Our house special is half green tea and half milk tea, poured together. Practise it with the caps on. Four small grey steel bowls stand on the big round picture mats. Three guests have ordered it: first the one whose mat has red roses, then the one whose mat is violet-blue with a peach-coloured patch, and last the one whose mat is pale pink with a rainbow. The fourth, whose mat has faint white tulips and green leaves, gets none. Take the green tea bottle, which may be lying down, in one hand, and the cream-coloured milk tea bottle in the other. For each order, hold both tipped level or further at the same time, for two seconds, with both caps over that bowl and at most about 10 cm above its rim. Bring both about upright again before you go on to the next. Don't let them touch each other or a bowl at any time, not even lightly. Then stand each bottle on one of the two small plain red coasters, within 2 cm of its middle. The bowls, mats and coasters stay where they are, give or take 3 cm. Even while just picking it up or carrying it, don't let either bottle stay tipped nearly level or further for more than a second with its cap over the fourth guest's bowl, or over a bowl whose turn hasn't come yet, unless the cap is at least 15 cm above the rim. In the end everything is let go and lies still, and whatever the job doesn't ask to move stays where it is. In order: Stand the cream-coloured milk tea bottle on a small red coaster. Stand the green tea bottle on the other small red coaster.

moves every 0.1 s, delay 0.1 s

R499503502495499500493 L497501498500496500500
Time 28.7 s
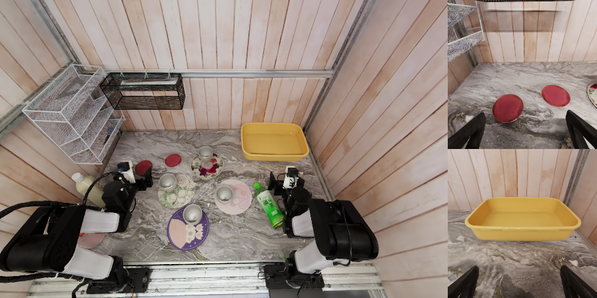C551 R563672356502518598600501498094 L405669359498520598600499503095

R499506503491498499493 L494502496499492500500
R497508505485497498500 L489503492499487499500
R496507506481496498500 L486503490499483499500
R493511502477495497500 L483501487500479499500
R491517496473495497500 L480499485501477499500
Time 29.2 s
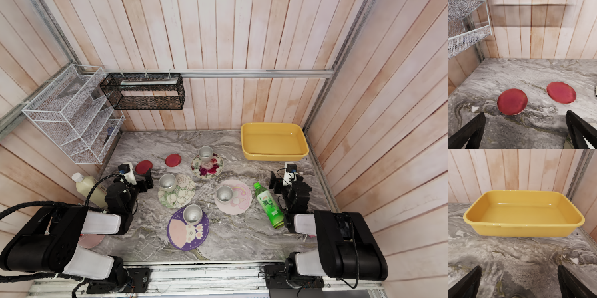C551 R563672358501529596600499500088 L403672357488523597599499512095

R488520490470494497500 L478499482501476500500
R486519486470494497500 L476500480501476500500
R486514483470494496500 L476500479502475500500
R486511480471494496500 L476500478502475500500
R486508478471494495500 L476499476503475500500
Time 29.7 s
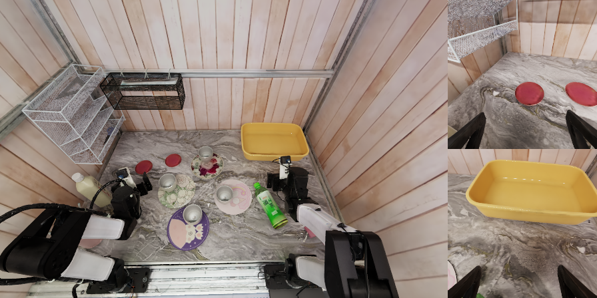C551 R558675357496556583600497507088 L398673351465523591593500536095

R487505475472494495500 L475499475503475501500
R487503473472494494500 L475500474503475501500
R488503471473494494500 L475500474503475501500
R489505470472494494500 L475500474503476502500
R490509469472494494500 L474502474502476502500
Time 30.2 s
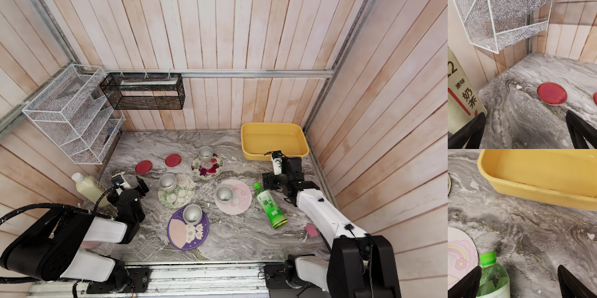C551 R552674351493578563599496516088 L392673343443520580581500558095

R490511468471494493500 L474503474502476503500
R490510468472494493500 L474502475502476503500
R492509468472494493500 L474500477502477504500
R494508469473494493500 L474496480504477504500
R496509469474494493500 L473494483504477504500
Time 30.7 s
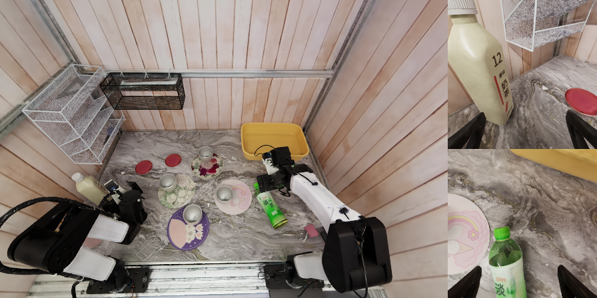C551 R547676344494592538597496524088 L385674336426517565566501575095

R496508471476493494500 L474491487505478504500
R498506474480494495500 L478489490506482503500
R500505477482495495500 L482490491505485503500
R500503480484495495500 L484492492504488503500
R500503482484495496500 L486492494503489503500
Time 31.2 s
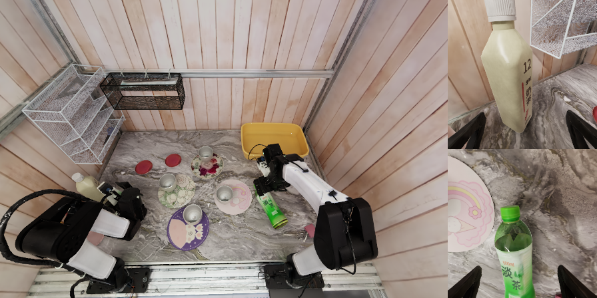C551 R545680338498599513595498532088 L377673331413512548548501588095

R501503483485495496500 L488492496503490503500
R502503483485495496500 L491493497502492502500
R502503483485495496500 L493495498501494502500
R502502484486495496500 L495496498500496501500
R502500486490496497500 L496497498500496501500
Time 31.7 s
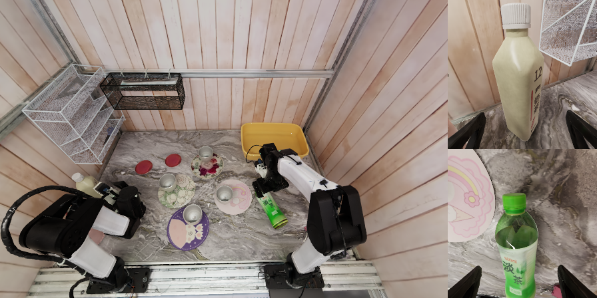C551 R545682335501600499593500536088 L374672330410509542542500591095

R502498487492497498500 L496498498500496501500
R502496489494498498500 L496498498500496501500
R501496490495498498500 L497498499
R501496492495498498500 L498500499
R501497492496498498500
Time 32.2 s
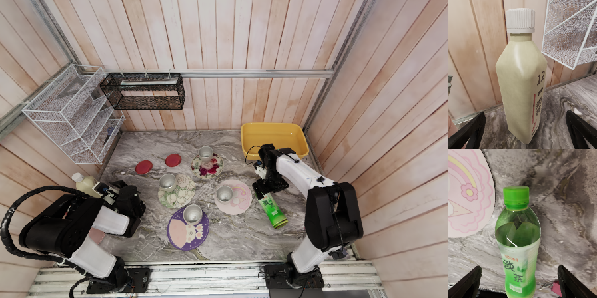C551 R545683333502600495593500537088 L373671330409508540540499592095

R501497493496499499500
R502499494497499499500
R501499496
hold
hold
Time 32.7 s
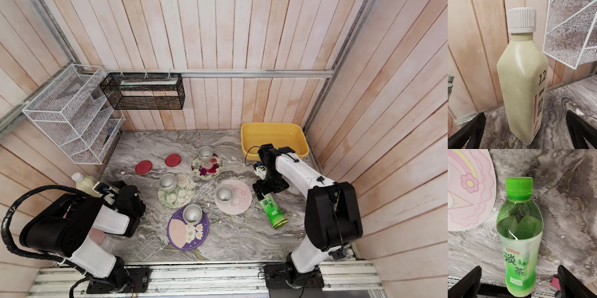C551 R545682331504600491592500538088 L373671330408508539539500592095

hold
hold
R501509498 L491502503500498500500
R502518495 L482504506500495500500
R502526494 L475505510501493500500
R502530494 L475503513503493499500
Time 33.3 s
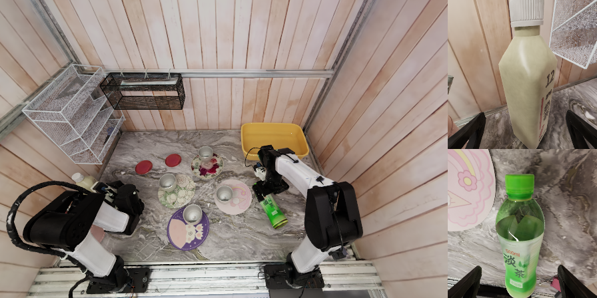C551 R545684330504599490592500539088 L369673330406509533533503594095

R501529499 L478502514504495499500
R501528502 L480501513503496499500
R501525503 L484503511502497499500
R501522503 L486503510502498499500
R501517502 L490503509501499499500
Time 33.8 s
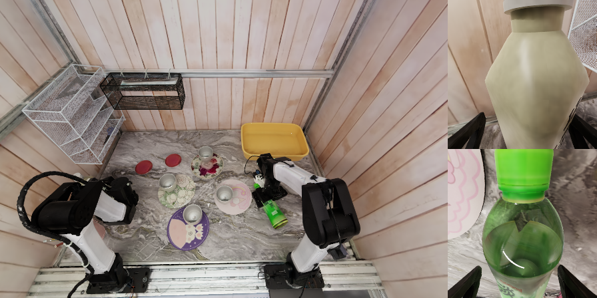C551 R546694328504599489592501539088 L359674333403508522522501598095

R502515501 L492504508
R502511501502501500460 L496503506501501499460
R502508500501501500460 L499503505501502500460
R502506500501501500460 L500502503500502500460
R502506499500501501460 L501502502501502500460
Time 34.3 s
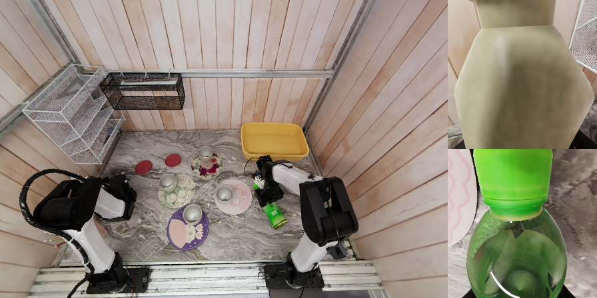C551 R546697329505599491592499539057 L356674335402508520520500598070

R501506499500501501460 L501502502501501499460
R501505499500501501460 L501502502501501499460
R500495499504501501490 L501491503
R501484499507501502490 L502481504
R501469500514502503490 L507468511501503500490
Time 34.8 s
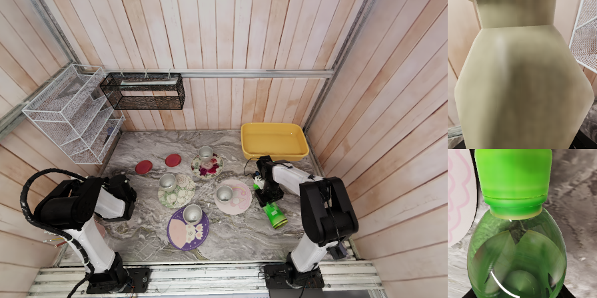C551 R546697329504600492592499539057 L356674335402509520520501598070

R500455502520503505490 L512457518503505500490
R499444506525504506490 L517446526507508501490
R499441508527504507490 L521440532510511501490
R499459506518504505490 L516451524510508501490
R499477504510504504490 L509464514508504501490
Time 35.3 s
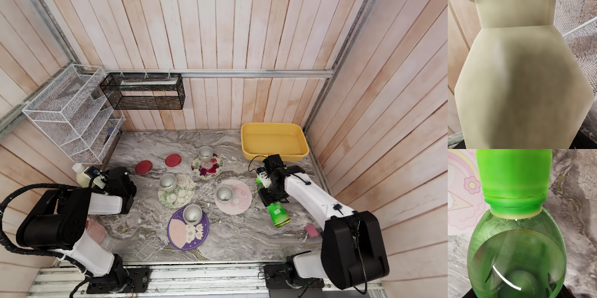C551 R546682328499599515592495538057 L360666341405511528528506596070

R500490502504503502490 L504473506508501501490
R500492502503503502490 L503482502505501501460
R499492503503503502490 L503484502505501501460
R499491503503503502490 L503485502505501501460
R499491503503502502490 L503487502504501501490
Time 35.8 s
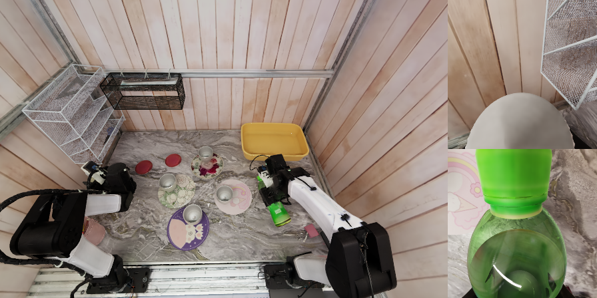C551 R546680328498598519593495536057 L361660343405510530530503595057

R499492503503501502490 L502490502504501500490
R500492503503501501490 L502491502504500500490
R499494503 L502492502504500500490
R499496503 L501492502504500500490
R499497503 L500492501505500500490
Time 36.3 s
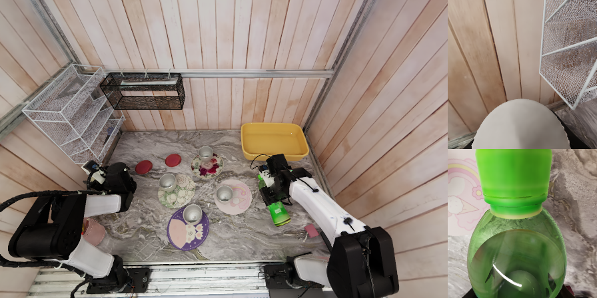C551 R546679328497598520594495534057 L362660343405510531531504595056

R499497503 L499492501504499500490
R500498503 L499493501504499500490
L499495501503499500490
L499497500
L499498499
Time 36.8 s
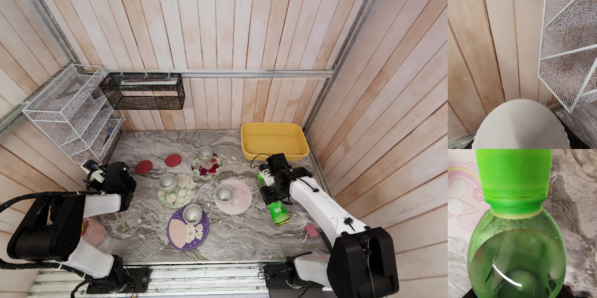C551 R546678329497598521594495534057 L362658344405509531531501595056

L499498499
L499498499
hold
L497502500
L495505500
L496505501500500501540
L497507501499500500540
L497510500497500500532
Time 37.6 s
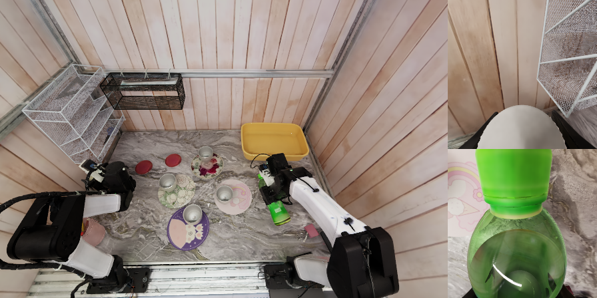C551 R546678329497598521594495534057 L362657344405508531531497595062

L498520497491500500500
L498525495487500500500
L498527496486500500500
L498527496486501500500
L506526493486501499500
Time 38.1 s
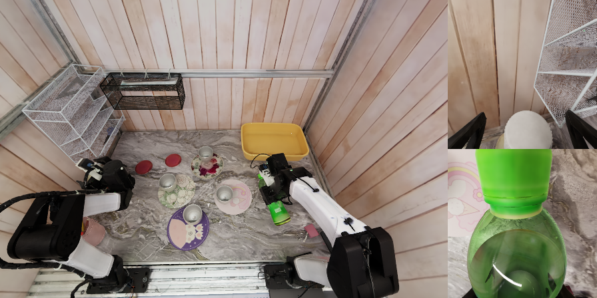C551 R546678329497598521594495534057 L362654345405505531530490595094

L515521492489501499500
L522519493494501499500
L526519493
L518515493
L509518494
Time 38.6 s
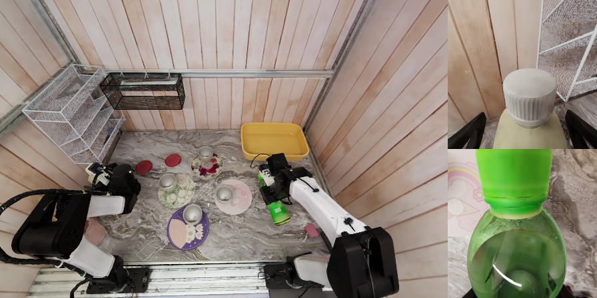C551 R546678329497598521594495534057 L367661343406509532532500595094

L503519496
L503520497
L503517498
L503510499504500500500
L503507500505500500500
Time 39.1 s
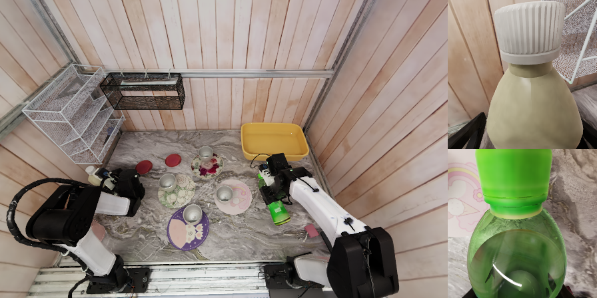C551 R546678329497598521594495534057 L368669341405510530531504595094

L503506500504500500500
L503507500503500500500
L503508499
L503508499
L503506499
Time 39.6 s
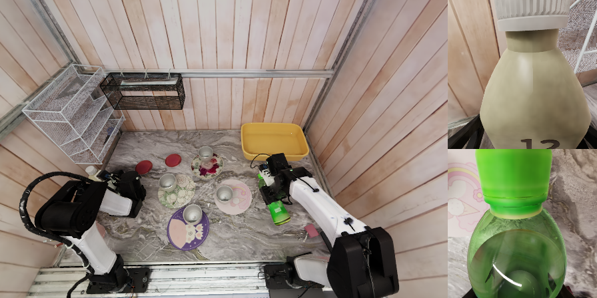C551 R546678329497598521594495534057 L368672342405509531531502595094

L503503499
L503501499
L503501499
L503501499
L503501499
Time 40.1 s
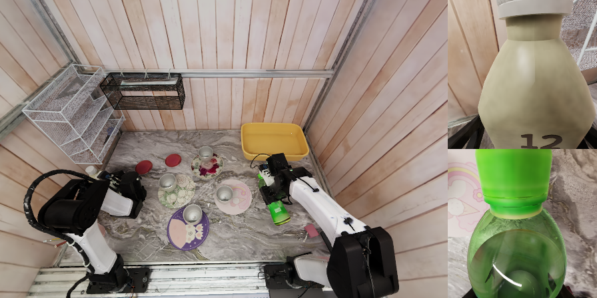C551 R546678329497598521594495534057 L368673342405509531531501595094

L503501499
L502501500
hold
hold
hold
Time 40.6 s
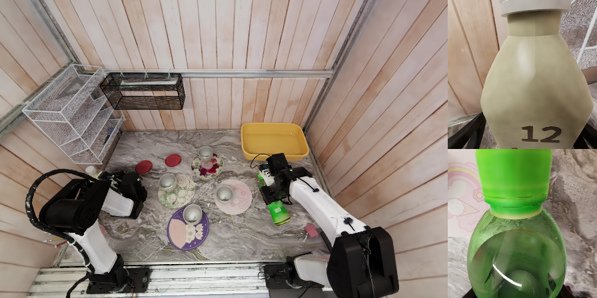C551 R546678329497598521594495534057 L368673341405509531531501595094

hold
L497500503
L494500506500502500500
L492500508
L492499510
L493498509500502500460
L495497509501502500460
L497497508501502500460
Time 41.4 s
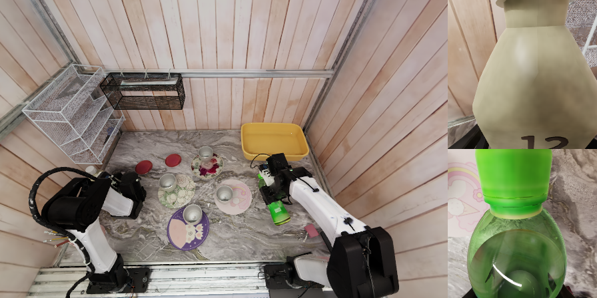C551 R546678329497598521594495534057 L367674342405508531531500595067

L496498505500501500460
L496498505500501500460
L496498505500501500460
L496498504
L497498503
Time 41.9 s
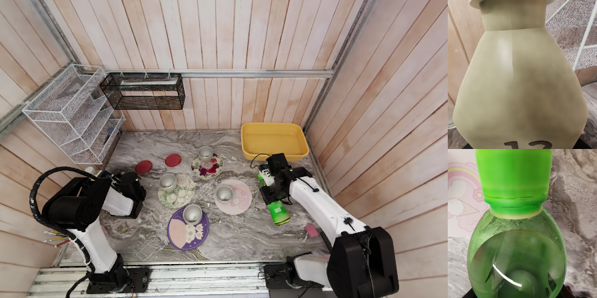C551 R546678329497598521594495534057 L367674343406508532532501595058

L499497502
L500487502
L500477502
L503462503
L505448504505499500490
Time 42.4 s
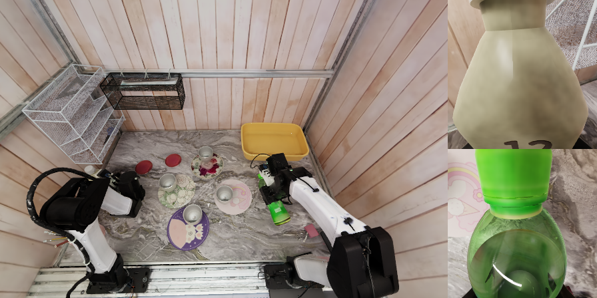C551 R546678329497598521594495534057 L366674344406510533534505594058

L510439508508499500490
L514439511509499500490
L513456506506498500490
L509472500505497501490
L504482494504496501490
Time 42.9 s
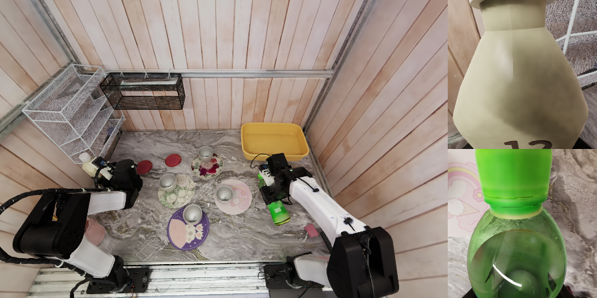C551 R546678329497598521594495534057 L369659348407511535536504593058

L502482493506495501490
L502480493507495501490
L502478494509495501490
L502478495510496501490
L501481497509497501490
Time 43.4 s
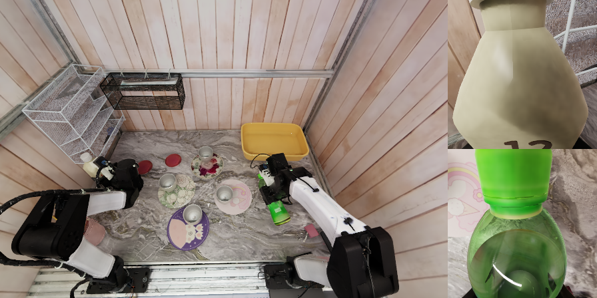C551 R546678329497598521594495534057 L369659347406511534534506594058

L500487499507498500490
L500493501504499500490
L501497502
L501500502
L501501502
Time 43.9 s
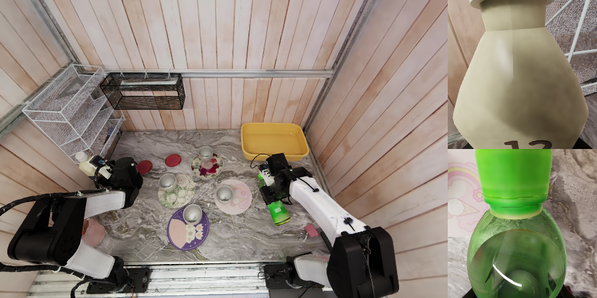C551 R546678329497598521594495534056 L369655346405508531531500595058

L501501501
L501502501
L500501501
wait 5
R493497509504499503490 L507501506499505499490
R487493517508499505490 L513501511499509499490
R480489529513499508490 L521501516499513499490
R474486537516498511490 L526501520498515499490
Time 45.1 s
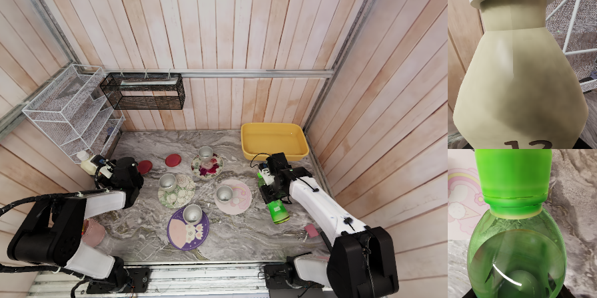C551 R545677331496597524594496534056 L371654348407509536536499593058

R474486535515498511490 L523501518498513499490
R472485538515499511490 L523500518499513499490
R470484540516499511490 L524499519499512499490
R468483543516498512490 L527498521499513499490
R467481545517498512490 L529497524499513499490
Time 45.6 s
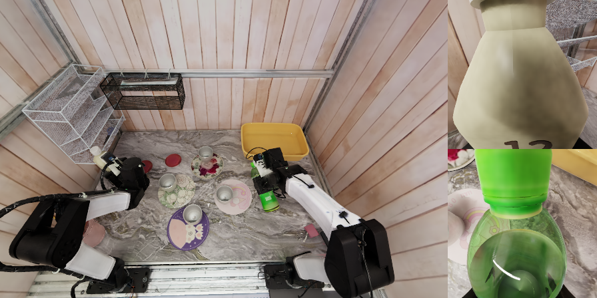C551 R537674343486591538593499537056 L381655354414511551551499586058

R467479547518498512490 L530498525499513500490
R466477548518498513490 L530500525498513500490
R473479538515499511490 L523504519497510501490
R473478539516498511490 L524507520497510501490
R471476541517498511490 L526508522496510501490
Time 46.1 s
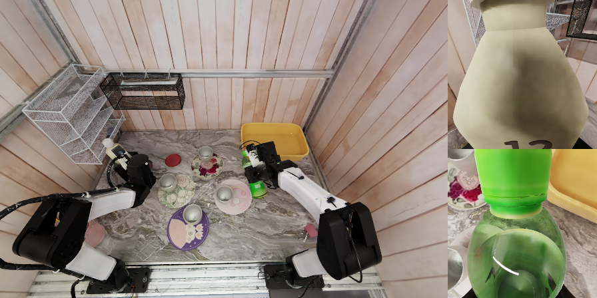C551 R528671356476583550592502540056 L391652362423510563563496577058

R467475547518497512490 L531506526497512501490
R471476539516497511490 L526504522498510501490
R471473540517497512490 L526504522498510501490
R471471541518497512490 L527505522498510501490
R467470548519496513490 L532504526498512501490
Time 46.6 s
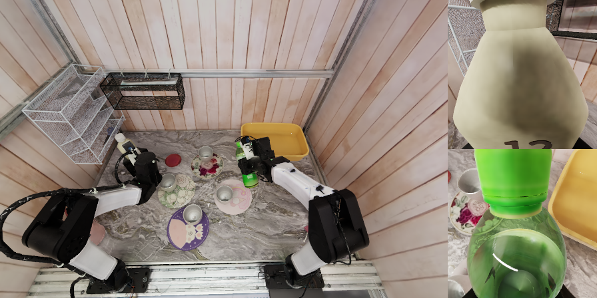C551 R520669368469575558590504543056 L400652368431511572572497570058

R471472539517496511490 L527505522498511501490
R471470539518496512490 L528505521499511501490
R470467541519496512490 L528505522499511502490
R467465547520495513490 L533504525499512502490
R472467539518496512490 L529502521500511501490
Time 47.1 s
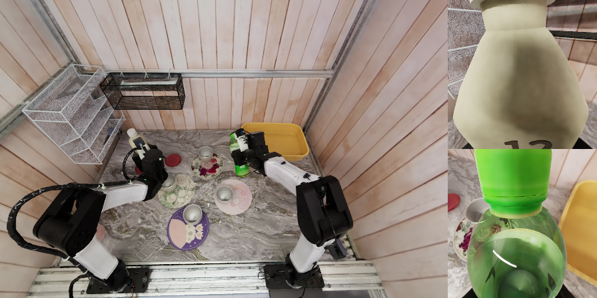C551 R512667381461565566588506546056 L410652375440512579580499560058

R472466538519495512490 L529499521501512500490
R472464539520494512490 L529498522502512500490
R469463546522493513490 L533499525502513501490
R469461548524493514490 L538500527502515501490
R471459548525492514490 L540499526502517501490
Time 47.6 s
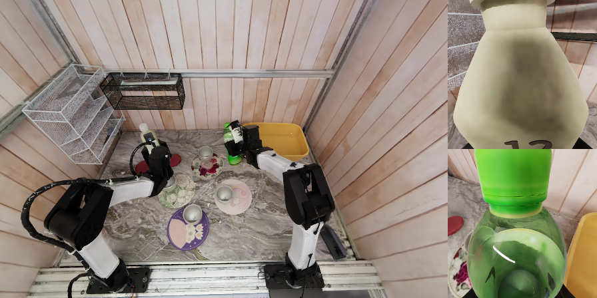C551 R504664395453552571586507551056 L420652382451512586587500549058

R475458542524492513490 L536497524503515501490
R478455542526491514490 L536494524504517501490
R479453542528490514490 L538494525505518501490
R483453539529491514490 L537493523505519500490
R487456534527491513490 L535492521506518500490
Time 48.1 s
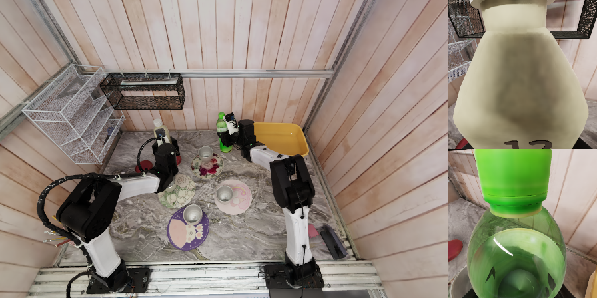C551 R496661411442533574580506560056 L431652389467512594594502533058

R492459519532491497490 L526492515501515516490
R494461509539490482490 L518491511498511532490
R495463502549489465490 L512491508494509551490
R496465502557489454490 L510491507492509564490
R497468502561489447490 L509491506490509572490
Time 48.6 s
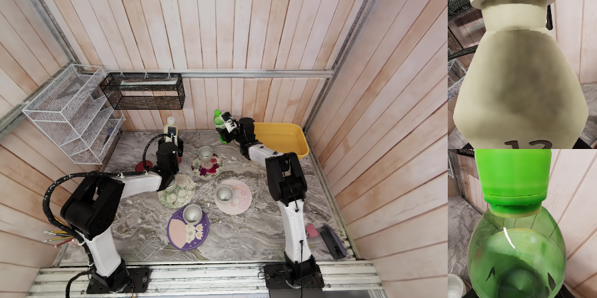C551 R494658417437521575572481566056 L437653392477513597595526519058

R497470502563489444490 L508491506490509576490
R497471502563489442490 L508491506490509577490
R497471502563489442490 L508491506490509577490
R496480501554491453490 L509503507493507563490
R495487500544493465490 L510512507496506548490
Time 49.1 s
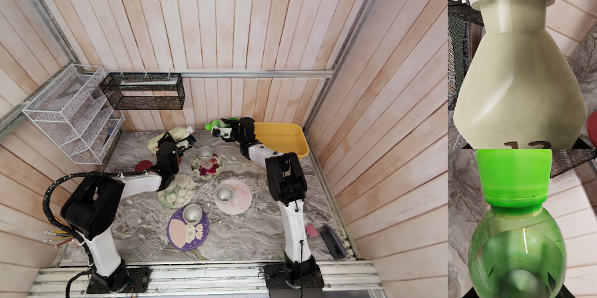C551 R494658418437519575516408537056 L438653392478511597530595496058

R495489500533495478490 L510513507499505531490
R495495500526496484490 L510514506500504522490
R496499498521497488490 L509508505503503516490
R495500497518497491490 L508505504505503512490
R494499496516498493490 L508505504505502510490
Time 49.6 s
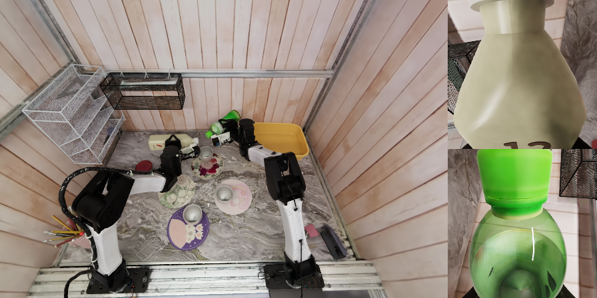C551 R494659418437516576486401509056 L439661393479512597491599486058

R494496497514498495490 L507504503505502507490
R494492497513498497490 L506501503505502505490
R493491496513498497490 L506500503505501504490
R493492496513498497490 L506500503505501505490
R492494495513498496490 L507502504504501506490
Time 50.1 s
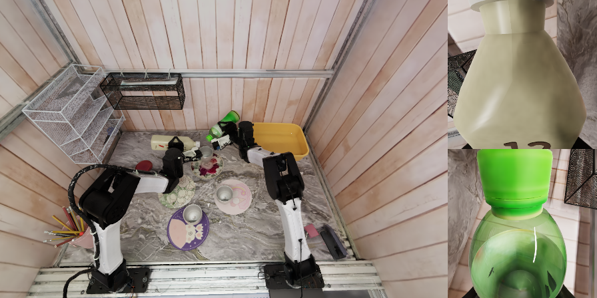C551 R493662418437516576478403502056 L441664394480511597480597485058

R492495496512499497490 L506501504504501504490
R493494496510499499490 L505498504505500502490
R495492497509500500490 L503494504506500500490
R497490498509500501490 L503491504507500499490
R498489498508500502490 L503491504507500498490
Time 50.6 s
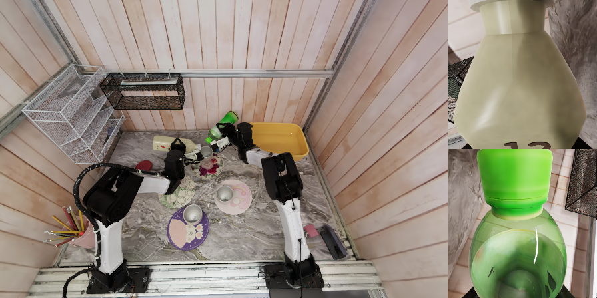C551 R492664417436516576473404497056 L442667394481512597473595483058

R498489498508500502490 L503491504507500498490
R497489499507500502490 L503492503506500498490
R497488500507500502490 L502492502505500498490
R498489500506500502490 L502492501504500498490
R500492500504500501490 L501493501503500498490
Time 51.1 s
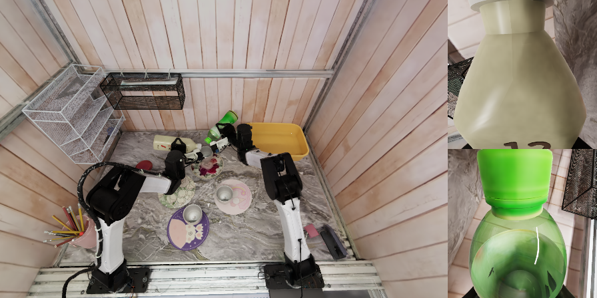C551 R491662417436512576474404493056 L442666395481508598474596487058

R501496500 L500497501
hold
L500503500
L500504500
L500504500
L500503500
L500503500
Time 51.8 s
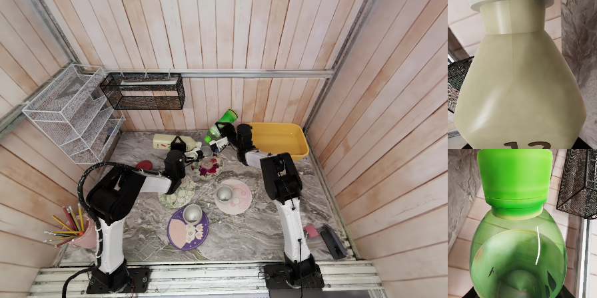C551 R491661417436509576475404490056 L442664395481505598475596490058

L500502500
L500502500
L500502500
L500502500
hold
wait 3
